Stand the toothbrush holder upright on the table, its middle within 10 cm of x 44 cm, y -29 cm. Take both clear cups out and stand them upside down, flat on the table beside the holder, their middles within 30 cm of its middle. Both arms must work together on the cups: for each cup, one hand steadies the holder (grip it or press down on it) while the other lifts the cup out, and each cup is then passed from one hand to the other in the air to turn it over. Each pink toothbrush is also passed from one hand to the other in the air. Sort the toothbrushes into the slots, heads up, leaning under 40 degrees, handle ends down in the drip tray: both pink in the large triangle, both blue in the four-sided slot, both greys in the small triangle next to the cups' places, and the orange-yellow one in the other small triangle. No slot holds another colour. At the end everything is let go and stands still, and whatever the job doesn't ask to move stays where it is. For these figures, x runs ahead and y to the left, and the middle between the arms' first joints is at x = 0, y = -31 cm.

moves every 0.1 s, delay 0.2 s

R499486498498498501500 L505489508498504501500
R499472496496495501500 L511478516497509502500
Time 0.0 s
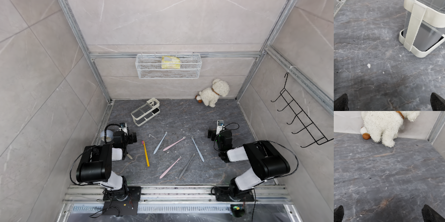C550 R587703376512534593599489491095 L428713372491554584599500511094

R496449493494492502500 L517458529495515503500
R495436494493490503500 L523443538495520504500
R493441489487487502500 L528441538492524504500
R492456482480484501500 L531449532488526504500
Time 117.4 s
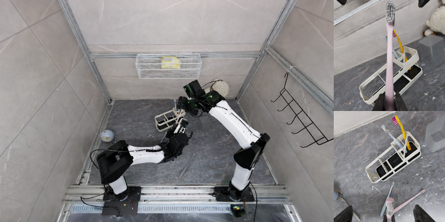C550 R522652377468578553590543491074 L512673365502518598592539491010

R495522504497500497500
R496521502497499497500
R496520502497499497500
R496519502497499497500
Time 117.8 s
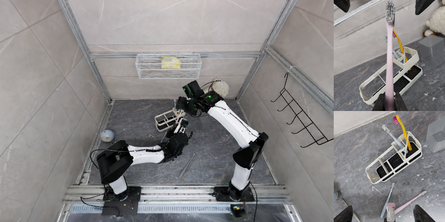C550 R522653377468578553590543491074 L512673365502518598592539491010

R496518502498500497500
R497517502498500497500
R499513501 L500503499
R500505501 L500503499
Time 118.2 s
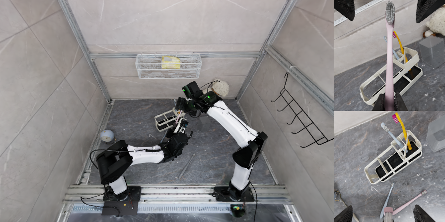C550 R521656378469579552590542490074 L511672365502518598592538491010

L500503499
R501498500 L500503499
R501498500 L500502500
hold
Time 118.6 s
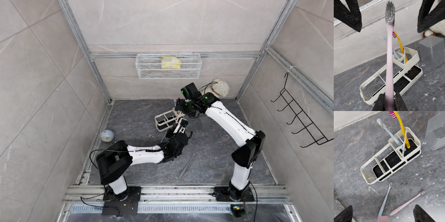C550 R521659378470580551591541489074 L511673365502518598592538491010

hold
hold
hold
hold
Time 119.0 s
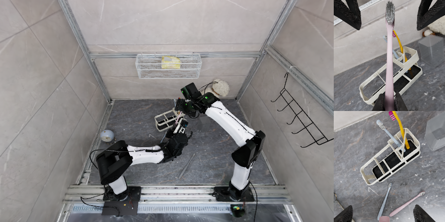C550 R521658379470580552591540489074 L511673365503518598592539490010

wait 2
R500499499500500500460
R500499499500500500460
R500499499500500500460
R500499499500500500465
R500499500500500500474
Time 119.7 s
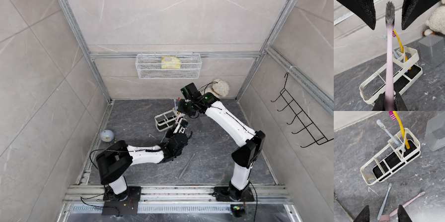C550 R521658378470580552591540489030 L511673365503518598592539490010

R500499500500500501491
R500499500500499501492
R500499500500499501492
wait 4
L501500500500500500524
L501500500500500500524
L500500500500500500519
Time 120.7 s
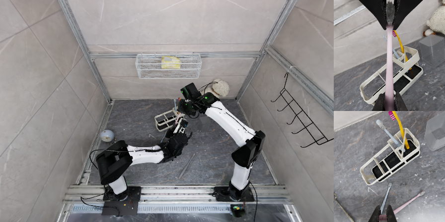C550 R521659378471580552591540489009 L511673365502518598592539491010

hold
R500498500
R501498500
R503495507503500499492 L500498490
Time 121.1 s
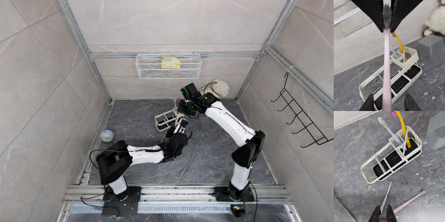C550 R520659378469580551591541490009 L511673365503518598592539490033

R505492513505499498492 L501497481
R507483521510496497492 L498499471498500501500
R511474529514494496492 L496502465497500500500
R513466535519492495492 L489520470493502502500
R513463536522490493492 L484535477489503503500
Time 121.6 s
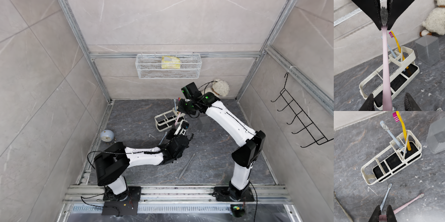C550 R522657380469579553592540495009 L513671360505519598591539488033

R511467533521489492492 L483549486486505505500
R510467530521489493492 L486553492484508504500
R509468526519491494492 L489550496484508503500
R509464527520490494492 L490548498482510502500
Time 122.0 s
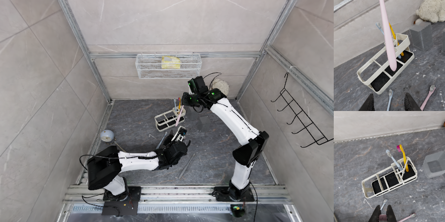C550 R526648389467570564593534511009 L509679353509528596589540480033

R510458528522488494492 L493546496480513501500
R511452531525487495492 L495539495478515501500
R511453533526487494492 L497533494476516502500
R506466531523488494492 L500526492476517503500
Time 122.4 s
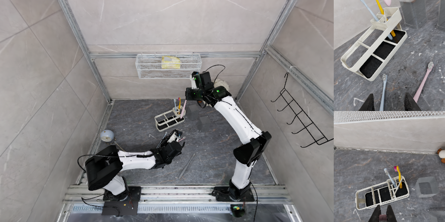C550 R530639396465560572594525525009 L505693354515545588586539466033

R501475529521488495492 L502522491475517504500
R495498528515490497492 L505517492476518504500
R492519528510493498492 L506514492476518503500
R490534526505496499492 L504516491477517504500
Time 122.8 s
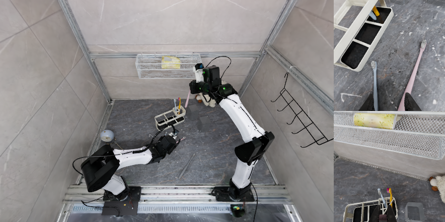C550 R534629404460546579591513538009 L502701354524565573579530447033

R490531522504497500492 L503518489479516504500
R491522520505498501492 L502520488481514505500
R492516518504499502492 L502519489485511505500
R493516517503500502492 L502516491486510504500
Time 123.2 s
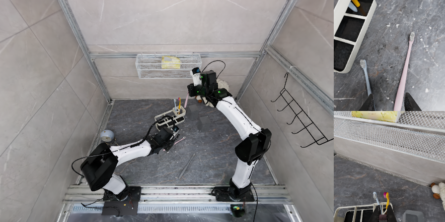C550 R533639409458544579590509543009 L503702354531577556571519433033

R494517516 L502514493488509503500
R495519515 L501512495489508503500
R495520514 L500512495490507503500
R495520513 L501511495490507502500
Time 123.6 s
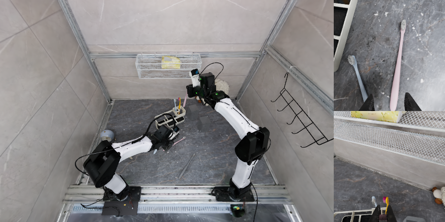C550 R531641411457541580590508544009 L502705352533584543565513425033

R495519512 L501510496491506502500
R496517511 L501511496489507503500
R496515510 L501513496487508503500
R497513509 L500512496489507503500
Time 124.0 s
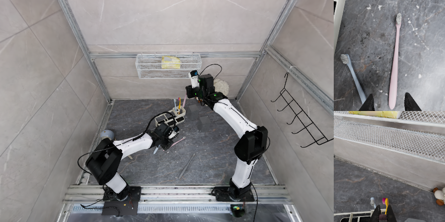C550 R531643413457540581590508544009 L502707352534587535561508421033

R497513508 L500511495492505502500
R497514508 L500509493495504502500
R497514508 L501507495496503501500
R498513507 L501506497497502501500
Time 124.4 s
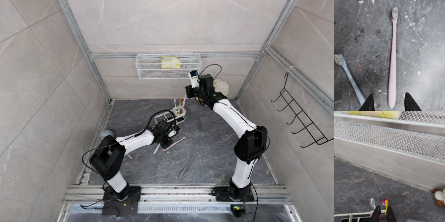C550 R531643413457540581590508544009 L502708352534590528558503418033

R499508504 L502506497497502501500
R500501502 L501505499
R500497500 L501503500
R501497500
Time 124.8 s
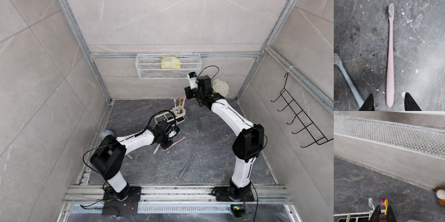C550 R530648415457542580590508544009 L502709351534591525556502417033

R501498500
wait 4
R500502499 L501504500
R499506499 L501507500
R498511499 L502511501
R498514499 L503514501
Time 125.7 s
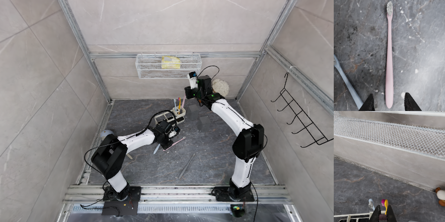C550 R530648415457541580590509544009 L502710351533591524556501417033

R497514498 L503518501
R497514498 L503521499
R496514498 L502523498
R496514498503499501492 L502523498
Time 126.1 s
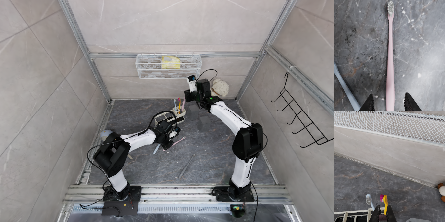C550 R530655415457544579590509543009 L503713352534591524556501417033

R495516499503499501492 L503521498
R495518500503499501492 L503520498
R494519503502499501492 L503518498
R495519505500500501492 L502516498
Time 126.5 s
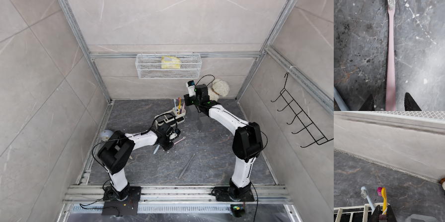C550 R530664415458545579590509543009 L504719352533591523556501417033

R494516506 L501513497
R494518505497499500492 L500509496
R495518505496499500492 L499507495
R496517505496499500492 L499507495
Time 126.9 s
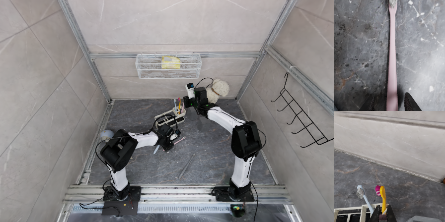C550 R529669416457544579590510543009 L504722353534591524556501417033

R496513505496499500492 L499507494
R498506505 L498507494
R498503505 L498506495
R498503505498500500492 L499503497
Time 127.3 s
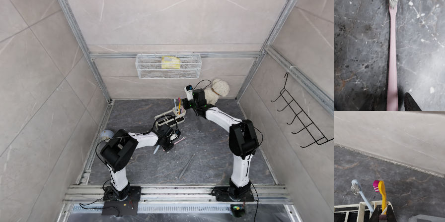C550 R529675417457547577589512543009 L504723353534591524556501417033

R498505505
R497506506497500500492
R498504504
R499502503
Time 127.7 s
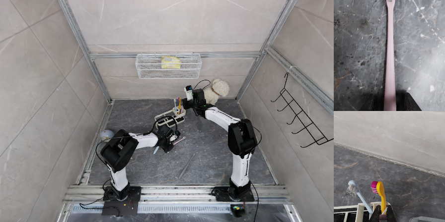C550 R528677418457548576589512543009 L504724352534591524556501417033

hold
hold
hold
R499500501499500499520 L500500500500501500466
R499500501499500499520 L500500499500501500466
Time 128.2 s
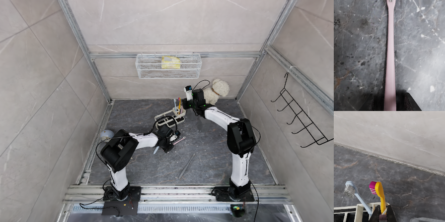C550 R528678418457549576589513543009 L504724352534591524556501417033

R500501500499500499515 L500500499500501500487
R500503500 L500500500500501500488
R500503499 L499500500500501500488
hold
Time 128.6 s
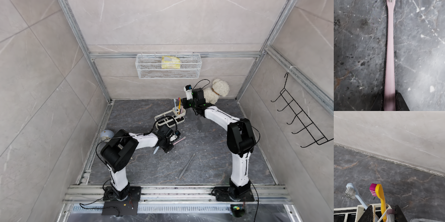C550 R528677419457549576589513543027 L504724352534591524556501417013

hold
hold
hold
hold
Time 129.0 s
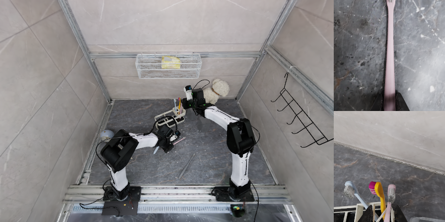C550 R528678419457550575589513543027 L504724352534591524556501417013

R501492497500500500540 L500492499
R503484495500500500540 L500483499
R506475488500500500529 L501468499501499499490
R510465482501500501508 L502453501503498499490
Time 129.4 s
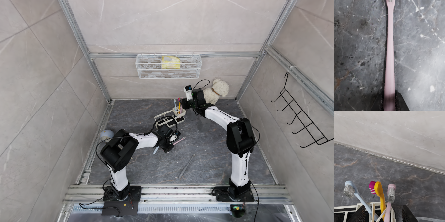C550 R528678418457551575589513543056 L504724352534591524555502417013

R511461476501501502500 L505441507508496497490
R510459472501502503500 L508436511512495496490
R509469472499503503500 L507442511512494497490
R507482471494505503500 L506444511513492497490
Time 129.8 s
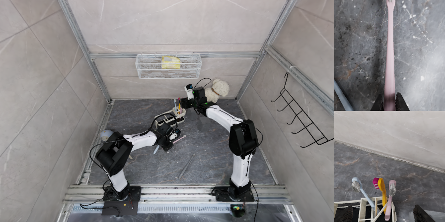C550 R530672415457551574590514542074 L504714352533591526555504417013

R506490471491506503500 L506444513515490497490
R505493471490507503500 L505444514516489496490
R502488465488509505500 L505442515520488494490
R500483461486511507500 L504442516523486494490
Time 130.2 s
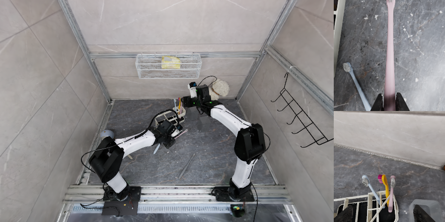C550 R532666410459553574591518538074 L506702353533587537558512420013

R500478458484513508500 L504448516526485493490
R500474458484515509500 L504455516528484492490
R502472458484516509500 L501463516528483491490
R503474457483516509500 L499466516528483491490
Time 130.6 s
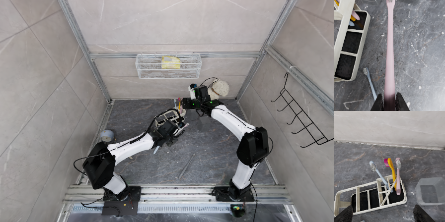C550 R531665401462561570592526528074 L508691355532579552563523426013

R504477456483516508500 L500462517529483490490
R505479455482517508500 L500458517530483488490
R505481454482517508500 L500455516531483487490
R506480454482517508500 L499455515531483487490
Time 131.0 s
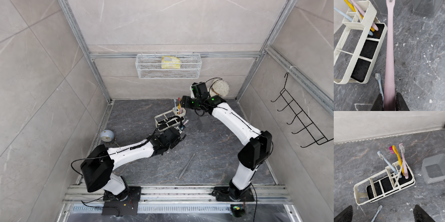C550 R529657390466569564592538508074 L508688356526563573570540441013

R506482456482516507500 L499456513528484487490
R506484458482516507500 L499458512525486488490
R504494466484514505500 L498467511518489490490
R502506473485512504500 L498476509512492493490
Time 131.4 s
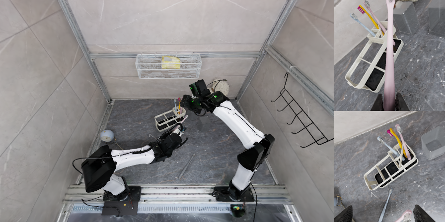C550 R528651380467575557588546489074 L509682358521542588578547459013

R500519485487509501500 L498483506508494494490
R498523494491506500500 L498486504505496495490
R496522500494503499500 L499489503504497496490
R496519500496502499500 L499491502503497497490
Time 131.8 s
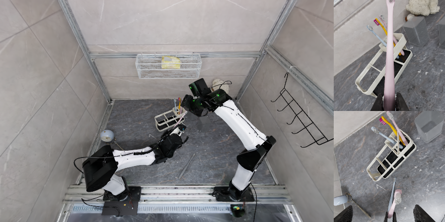C550 R528650374469580552583549474074 L509677359517532593582547468013

R495517502 L500492502503498497490
R495516503 L500494501502498498490
R495515503 L501496501
R495515504 L501498500
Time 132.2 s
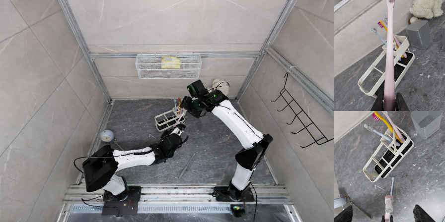C550 R527654374470582550582548470074 L508676360516529594584546471013

R495515504
R496513503
R497511502
R498509500
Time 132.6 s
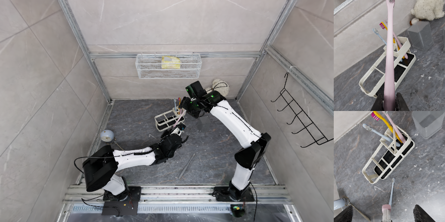C550 R526656376470582550582548470074 L508675360515529595584546473013

R499508499
R499508499 L501498500
R499508498 L501498500
R499505498 L501498501
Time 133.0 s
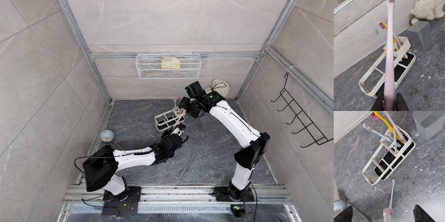C550 R526657377470582550582548470074 L508675360515529595584546472013

R499503499
hold
hold
hold
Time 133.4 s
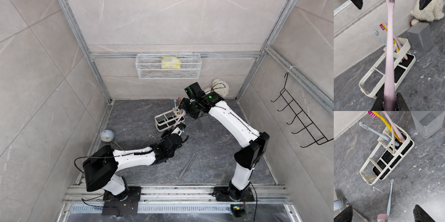C550 R526659376471582549583547470074 L508675360515528595585546473013

hold
hold
hold
hold
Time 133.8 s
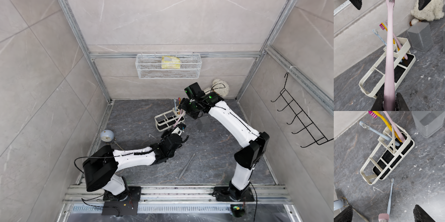C550 R525659376471582549583547470074 L508675360515528595584546472013

hold
R501499500500500500460
R501499500500500500460
R501499500500500500460
R501500500500500500465
R501500500500500500474
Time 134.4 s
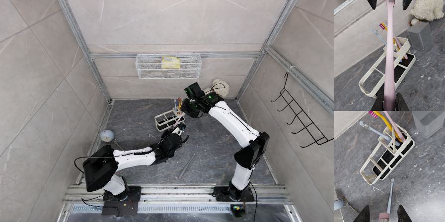C550 R525659376471582549583547470030 L508675360515529595584546472013

R500499500500500500491
R500499500500500500492
R500499500500500500492
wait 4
L500500499500501500522
L500500500500501500522
L500500499500500500518
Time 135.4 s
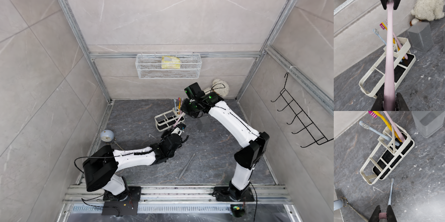C550 R525659376471582549583547470009 L508675360515529595584546473014

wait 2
L497499501
R502497506502499499492 L496497492
R504495512505497499492 L495495483
R507489519510494496492 L491494474499499500500
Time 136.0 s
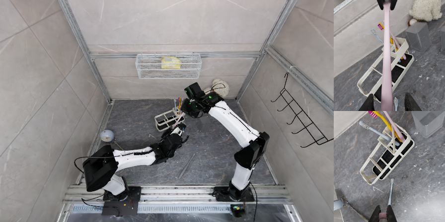C550 R525658376471582549583547470009 L509675360517529594584546471033

R508484524514491494492 L486493468497498499500
R510475529519489493492 L477504474492497499500
R511469532523487492492 L472518480486496500500
R512466532525486491492 L468535489480495501500
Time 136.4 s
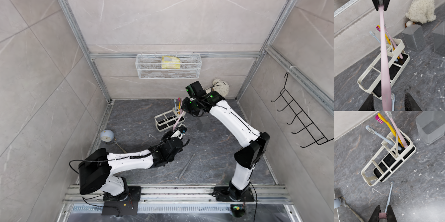C550 R526656379470580552586546478009 L510672353519529594584544469033

R512461531526486491492 L468545494475496501500
R513456530528486491492 L468549497472497500500
R513452528529485492492 L470549496470498498500
R513448527530485492492 L473546494470499496500
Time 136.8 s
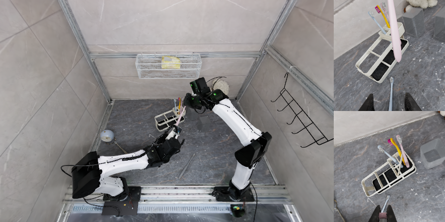C550 R529650387468573561591541498009 L502678350515544588586538466033

R512445525530484493492 L475544492470500495500
R511444523530484493492 L476543491470500495500
R510443522530483493492 L477544490470501495500
R508449521529484494492 L478545490470501496500
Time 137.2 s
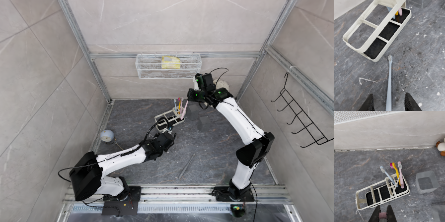C550 R533643396466562571593530518009 L493691352513567573588526460033

R505457521527485495492 L479547489470502496500
R500479520522489497492 L483543488472502497500
R496499519517491498492 L486535488476503497500
R494515517512494499492 L494522489484504498500
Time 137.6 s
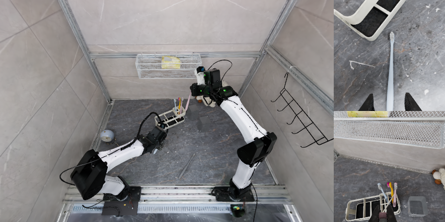C550 R536635402460551577592520535009 L486701352515581556590512459033

R495512515510496501492 L499510491490504498500
R497504514510498502492 L502503494495503499500
R498501513509499503492 L501501496497502499500
R500500511507499502492 L499501497
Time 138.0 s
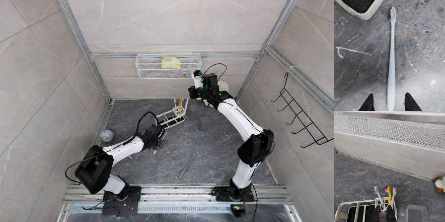C550 R534642407456546577590514542009 L482710350517590540590502457033

R500502509506499502492 L498502497
R500504509505499501492 L498502497
R500509509504500501492 L498501498
R501509509503500501492
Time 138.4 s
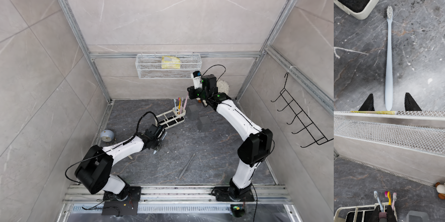C550 R533643409455542579589513544009 L482710350518590539590501456033

R500510509
R500511509
R501510508
R501508507
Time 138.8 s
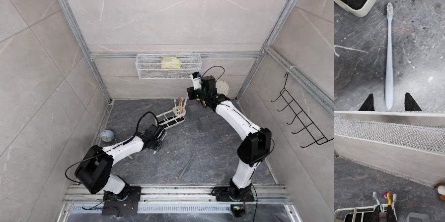C550 R532645410455541579589513544009 L482710349518591538590501456033

R501505506
R501503506
R502504505
R502504505
